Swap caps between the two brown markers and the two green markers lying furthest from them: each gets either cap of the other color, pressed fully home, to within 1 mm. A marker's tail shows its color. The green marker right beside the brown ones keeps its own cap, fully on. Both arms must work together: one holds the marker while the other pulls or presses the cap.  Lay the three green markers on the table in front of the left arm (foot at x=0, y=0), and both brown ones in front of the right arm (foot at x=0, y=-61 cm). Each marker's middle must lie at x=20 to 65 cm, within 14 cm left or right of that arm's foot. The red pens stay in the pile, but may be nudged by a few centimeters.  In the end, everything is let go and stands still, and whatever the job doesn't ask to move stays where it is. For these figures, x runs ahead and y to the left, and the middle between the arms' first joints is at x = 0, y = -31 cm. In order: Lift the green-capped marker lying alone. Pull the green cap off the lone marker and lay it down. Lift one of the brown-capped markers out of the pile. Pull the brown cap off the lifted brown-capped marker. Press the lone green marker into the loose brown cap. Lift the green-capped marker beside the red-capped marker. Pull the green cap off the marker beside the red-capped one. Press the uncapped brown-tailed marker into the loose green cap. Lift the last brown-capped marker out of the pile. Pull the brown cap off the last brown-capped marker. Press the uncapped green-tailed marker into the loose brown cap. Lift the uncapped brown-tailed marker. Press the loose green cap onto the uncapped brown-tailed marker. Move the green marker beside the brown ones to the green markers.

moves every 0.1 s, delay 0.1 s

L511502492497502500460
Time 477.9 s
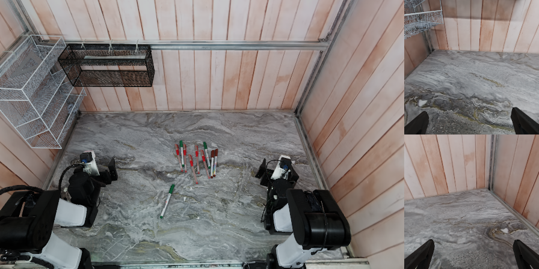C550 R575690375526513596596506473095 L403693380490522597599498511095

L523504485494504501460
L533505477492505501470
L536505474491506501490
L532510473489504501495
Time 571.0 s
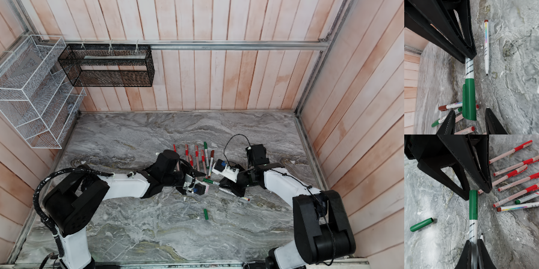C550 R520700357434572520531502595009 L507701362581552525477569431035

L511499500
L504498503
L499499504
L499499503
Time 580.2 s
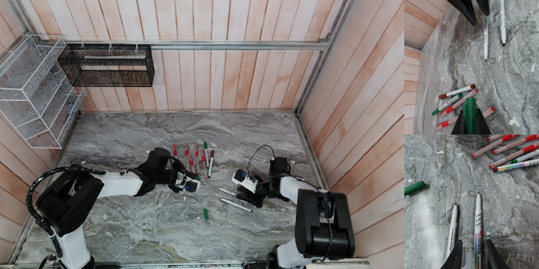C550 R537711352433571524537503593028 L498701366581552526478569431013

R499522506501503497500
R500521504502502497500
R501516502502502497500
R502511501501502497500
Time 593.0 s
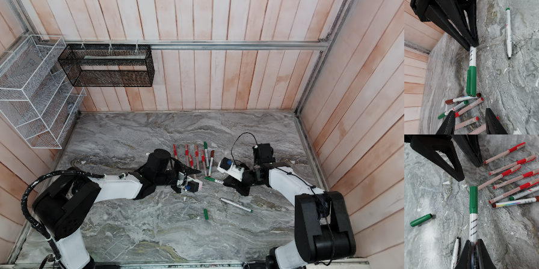C550 R525699358432570521532502595009 L500695364584545529485571431036

R535511513498502497492 L458502509496484502500
R534512521498502498492 L462509509496485502500
R531511522 L470513509497487501500
R529510521498500500492 L476517508498488501500
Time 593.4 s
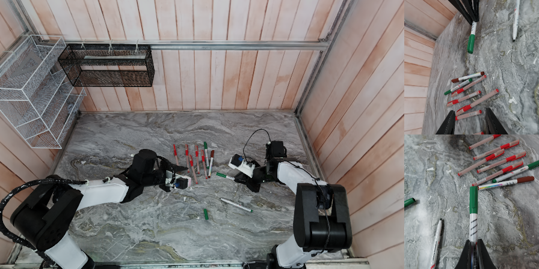C550 R536701364435572525536500593009 L488694365579547539493570429036

R529510521498501500492 L485512507499491500500
R529511521 L494502508501494499500
R528511520497501501492 L499496509502496498500
R527517519497501501492 L500496508502496498500
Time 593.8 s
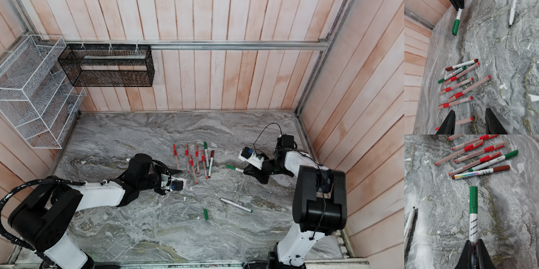C550 R547703374436572528539498592009 L483698365576549542496568427036

R526522517496502501492 L500497508501497499500
R517519510496501502492 L500498507501497499500
R509525503496500502492 L500499506
R502529497497499502492 L500499505
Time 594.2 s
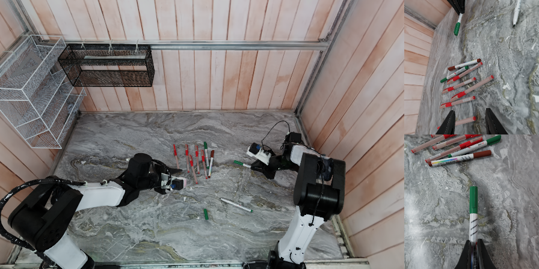C550 R555708381437572529541499591009 L483697366576548544498569428036

R500530496497499501492 L500500504
R499530494497500501492 L500501502
R499522492497500501492 L501501501
R499516492497500501492 L501502501
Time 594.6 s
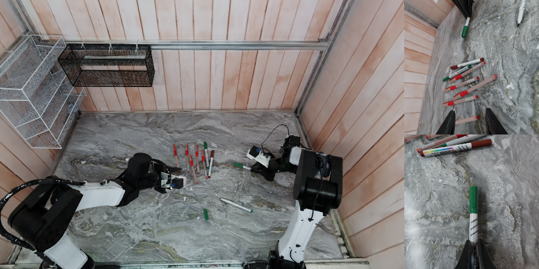C550 R555714381437572529541498591009 L482697367576548545499569428036

R499512493496500501492 L501501501
R498511491495500502492
R499511490495500502518
R499510490495500502518
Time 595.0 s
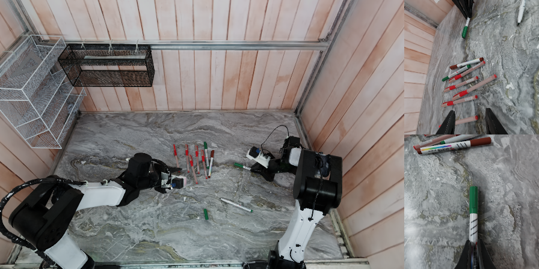C550 R556715382437571530540497591010 L483697367575548545499569428036

R498509491495500501514
R498505493496500501500
R499494494497500501500
R499484494497501501500
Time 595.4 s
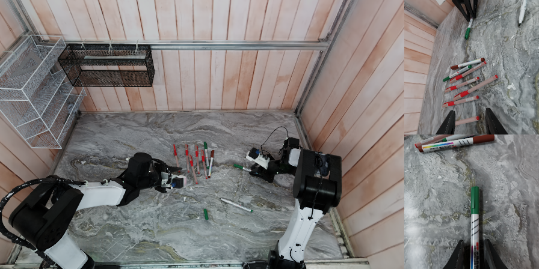C550 R555716381436571529540499592025 L483697368576548545499569428036

R496470495497502501521
R494455498499503500521
R494447501500505500511
R486455502500511500500
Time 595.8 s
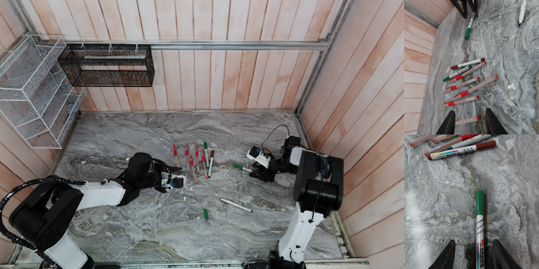C550 R555710380436571528541501591045 L483697368576548545499569428036

R478469499498517500500
R473484497496523500500
R475493500496527499500
R481496508499530498500
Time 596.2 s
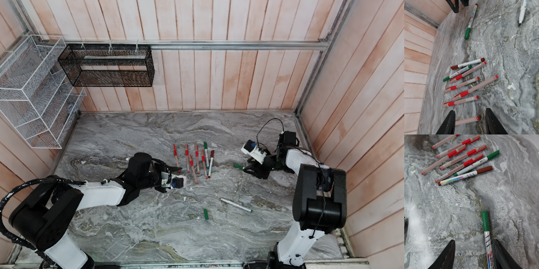C550 R544701376439571535553504585045 L483697368576548545499569428036

R484495513501531497500
R485494516503532497500
R486492518504533497500
R486495518505534498500
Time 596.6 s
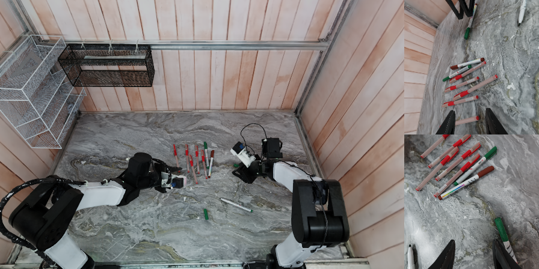C550 R536703375448574543568505573045 L483697368575548545499569428036

R487496518505535498500
R488495518506536498500
R488492519507536499500
R489490519508536499500
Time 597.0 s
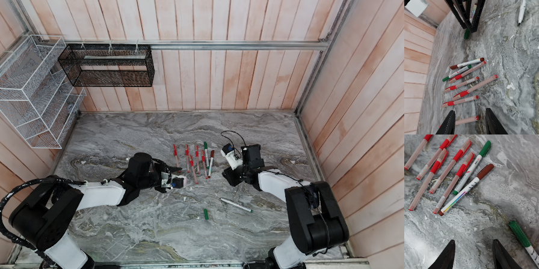C550 R526706375465577553585503552045 L483697367575548545499569428036

R489491518508536499500
R490495516507536499500
R491494517508535500500
R496487521510530500500
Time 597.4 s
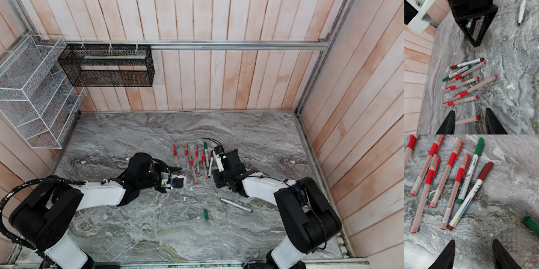C550 R520709374479579558594501534045 L483697367575548545499569428036

R497483522511527501500
R498483520510524501500
R497486516508521500500
R498488513508519500500
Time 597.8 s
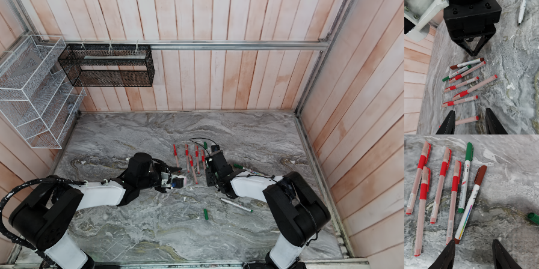C550 R516709376490577563599500516045 L483697367575548545499569428036

R500488512507517499500
R500488511507516499500
R499486512507516499500
R497486512508516499500
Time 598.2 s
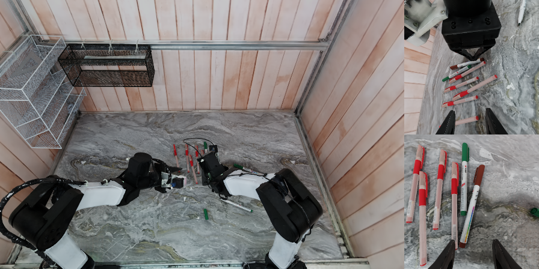C550 R514710377497577564600499506045 L483697367575548545499569428036

R500487511508513499500
R503487510508511499500
R506487510507509499500
R505486510507508499500
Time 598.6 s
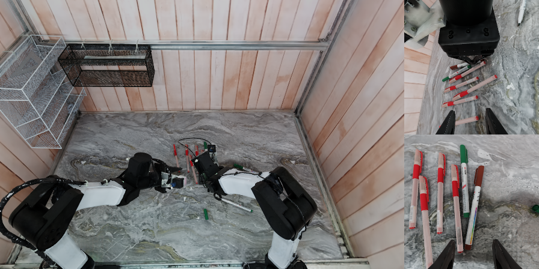C550 R512710377501577564600499499045 L483697367576548545499569428036

R504486511507507499500
R503486511508506499500
R502487510507505499500
R503491507506504499500
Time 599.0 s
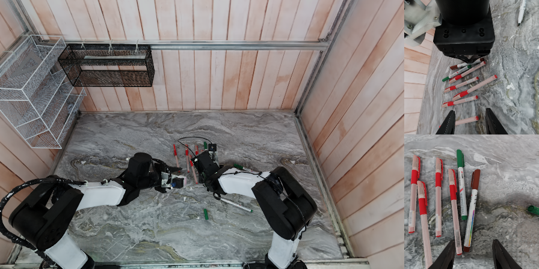C550 R513708378504575566600498495045 L483697367576548545499569428036

R502493506504503499500
R501495504503502500500
R499497502
hold
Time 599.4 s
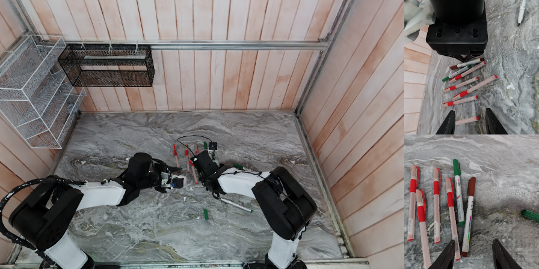C550 R514706380507572569600498493045 L483697367576548545499569428036

hold
hold
hold
R501504511499502500469
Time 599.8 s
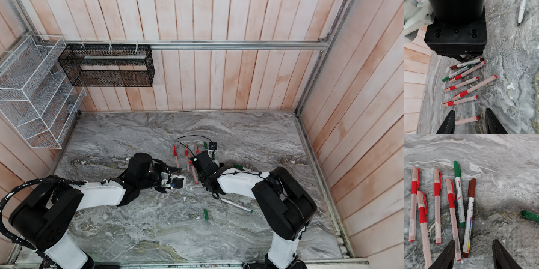C550 R513706380507572569600498492045 L483697367576548545499569428036

R503506521499504500469
R504507523499505500484
R507508521499505500500
R506508517499505500500
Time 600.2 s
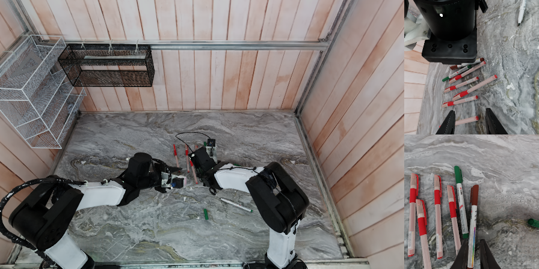C550 R512708385508572569599498490015 L483697367576548545499569428036

R505507516500504500500
R505507513500504500500
R506505510500503500500
R506505507
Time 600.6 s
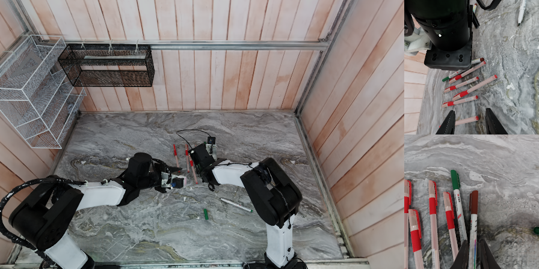C550 R512710389510572568599498487015 L483697367576548545499569428036

R505506505
R505508504
R505511503
R506510502
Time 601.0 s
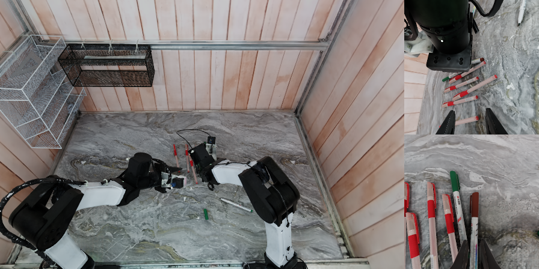C550 R512712390510572569599499487015 L483697367576548545499569428036

R507508501
R507506500
R508506500
R508507499498502498500
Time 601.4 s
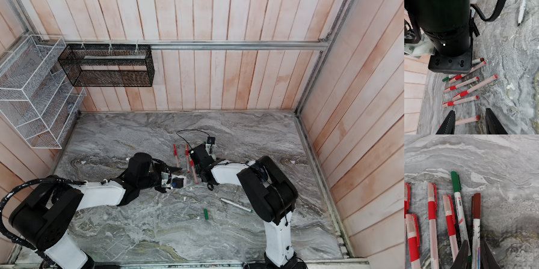C550 R512712391510571569599499486015 L483697367576548545499569428036

R507507499
R505506498
R503503497
R503502498
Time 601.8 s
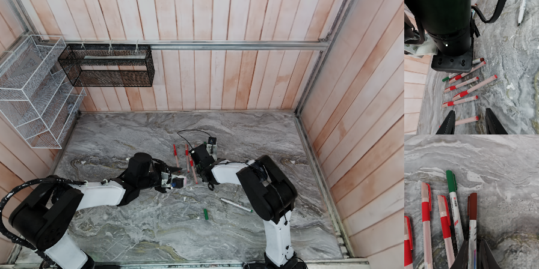C550 R513713391511572569599498485015 L483697367576548545499569428036

R502501498
R502501498
R501501498
hold
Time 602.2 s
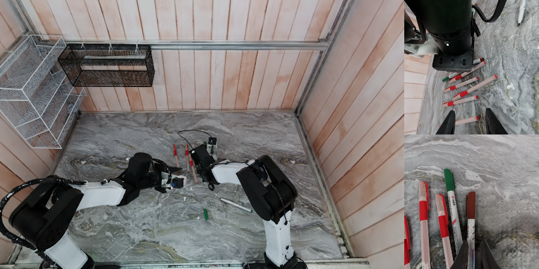C550 R514714391512572568599497485015 L483697367576548545499569428036

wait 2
R500502500
R500504500501499501500
R500505501
R499506502
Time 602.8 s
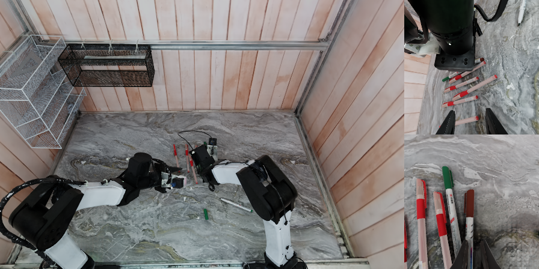C550 R514714390513573568599497485015 L483697367576548545499569428036

R498505503
R498507502
R499508501
R499510501
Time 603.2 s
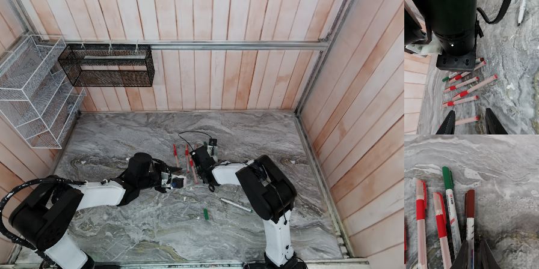C550 R514715390512572568599498485015 L483697367576548545499569428036

R499509501
R498507502
R498505501
R498505501
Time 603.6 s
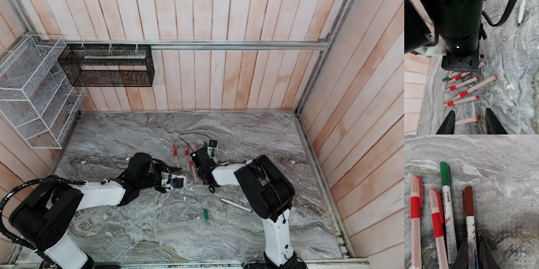C550 R514717390512572568599498484015 L483697367576548545499569428036

R498505500
R498505500
R498505500
R498505500
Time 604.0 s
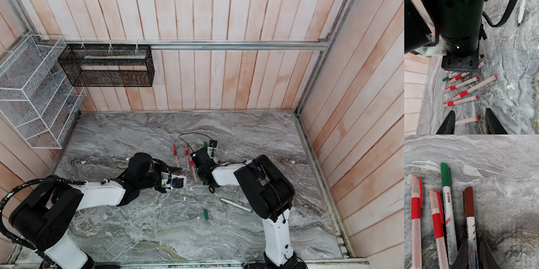C550 R514717391512571569599498484015 L483697367576548545499569428036

R499505499
R499505498
R500505498
R500505497497499499500
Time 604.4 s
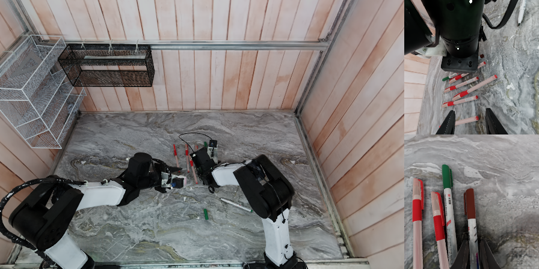C550 R514717391512571570599499484015 L483697367576548545499569428036

R500505497497499499500
R500505497497499499500
R500504497497499499500
R500502498497499499500
R500499499497499499500
R500499499497499499485
R500499499498499499485
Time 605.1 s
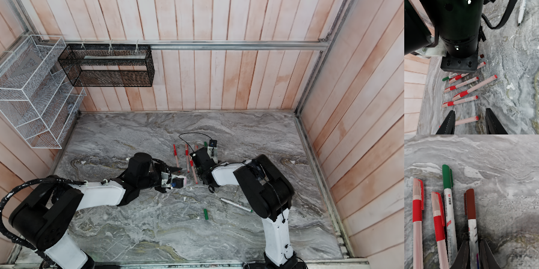C550 R514717391512571569599499484012 L483697367576548545499569428036

R501499499499499499492
R500499499499499499492
R500499499499500500492
R500489499
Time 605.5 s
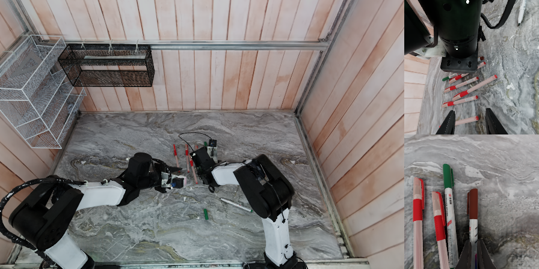C550 R514717391512571569599498485009 L483697367576548545499569428036

R500479499
R501465497499497500492
R501452495500494501492
R500450492502488502492
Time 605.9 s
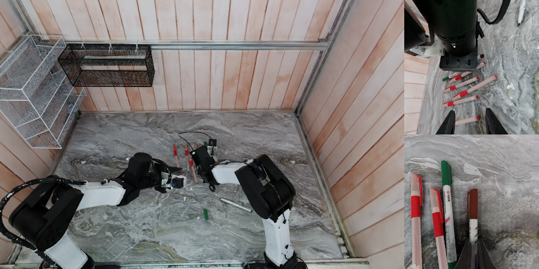C550 R515715388512576564599494488009 L483697367576548545499569428036

R498451493506482504492
R498458491507478504492
R497465489507476504492
R492466493509474506492
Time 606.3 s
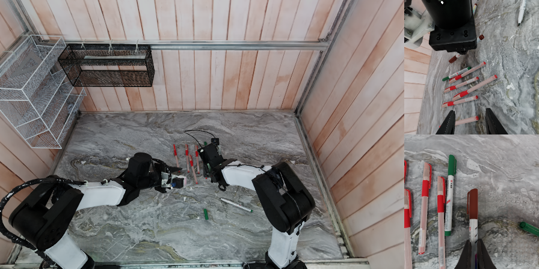C550 R518709383503578562600494503009 L483697367576548545499569428036

R490465495510473507492
R489466496511473507492
R488468496512473507492
R488471494512472507492
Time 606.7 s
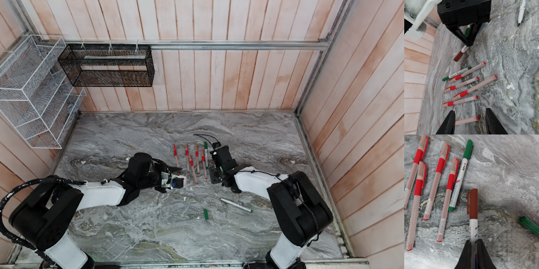C550 R520708377486580558596497527009 L483697367576548545499569428036

R489473494512472508492
R489473494512472508492
R489472494512471508492
R488471493512471507492
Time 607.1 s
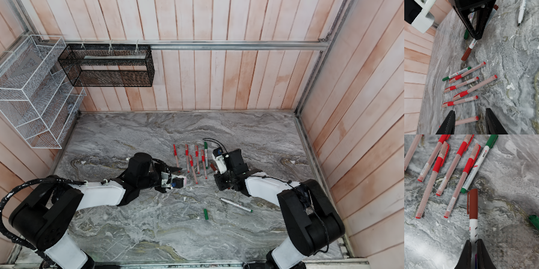C550 R521709371470581551587501549009 L483697367576548545499569428036

R489472492512471507492
R490474488511471506492
R492476485510470506492
R492476484509470505492 L505502500500504501500
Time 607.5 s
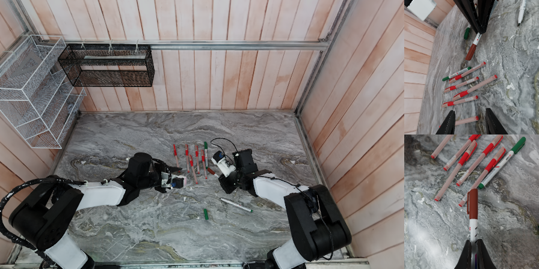C550 R521707367455578542572504569009 L483697367576548545499569428036

R493476483509470505492 L510503500500509502500
R493475483509470505492 L521505499500515504500
R493472486510471506492 L529507496500520505500
R492471492510475506492 L532509491500518504500
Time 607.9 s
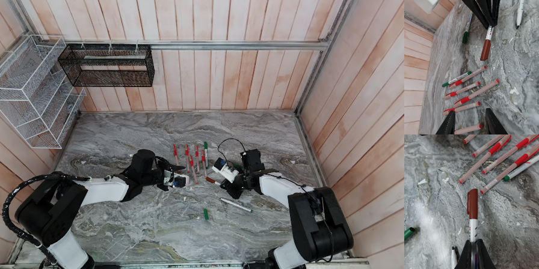C550 R522707358443578526549507587009 L487697370579549538491570429036

R491473495510480506492 L530511485499514504500
R492477497509485505492 L526511481498511503500
R493481499508489505492 L521508485498508503500
R493481504507493505492 L517505490498505502500
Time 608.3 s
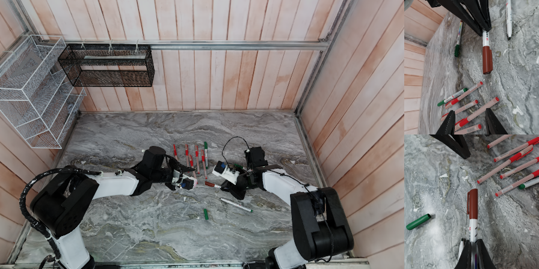C550 R522705355438576518536507593009 L495699367581551529481570431036

R493481507508495505492 L514504492499503501500
R493481509508497504492 L512505491
R494482509507498504492 L511506492
R494483510507499504492 L511505495
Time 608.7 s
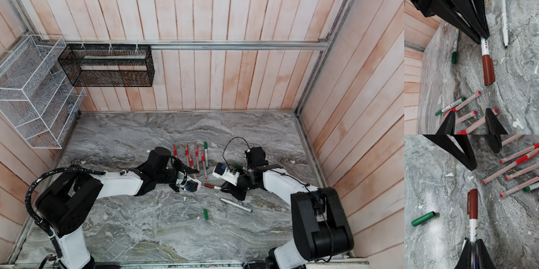C550 R522704354436575516532506594009 L499700365582551526478570432036

R494484509506499504492 L512503497
R496487507506499503492 L511501499
R497490505505499502492 L508499500
R498493504503500501492 L505499501
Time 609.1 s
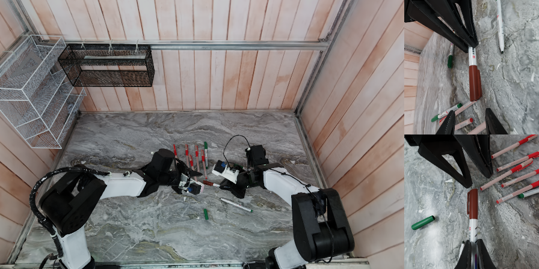C550 R520701356434573518531504595009 L501701364582552524476569432036

R499497502 L504499501
L504499501
L504499501
L504499501
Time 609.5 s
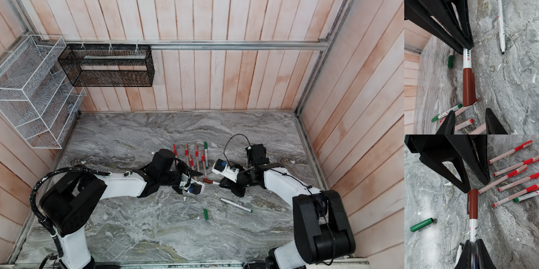C550 R520700357433572520531502595009 L502701364582552525477569431036

L502500501
hold
hold
hold
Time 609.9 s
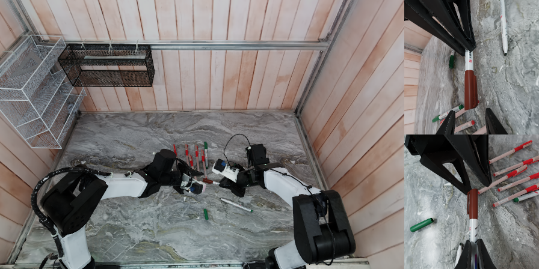C550 R520700357433572520531502595009 L502701364581552526478569432036

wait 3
L508501497500499500500
L516500495
L520500494
L519498497501498500500
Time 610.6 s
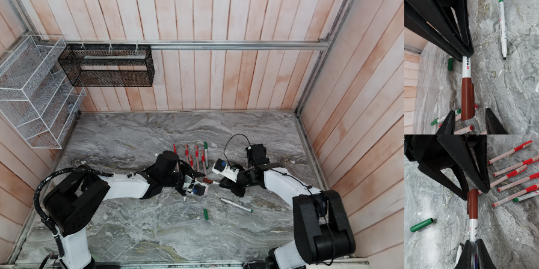C550 R520700357433572520531502595009 L507702362581552525477569431036

L511497501
L504497503
L500498504
L499498504
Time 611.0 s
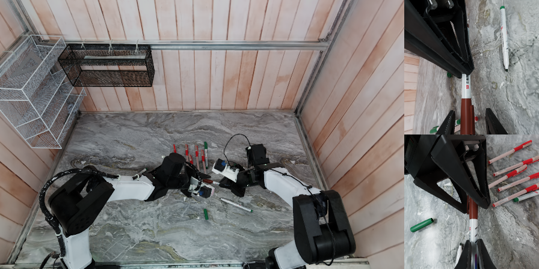C550 R520700357433572520531502595009 L509701361581552527478569432036

L500498503500499500464
L500498503500499500464
L500498502500499500485
L499500501500499500488
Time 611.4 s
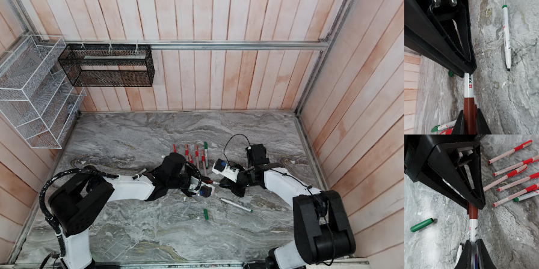C550 R520700357434572520531502595009 L509701362581552527478570432013

L499500501500499500488
L499499501500499500488
L497499502
L495498503
L493498504
L492498503
L489498503
L487498503
L483498504500501500490
L480498505
L475498505
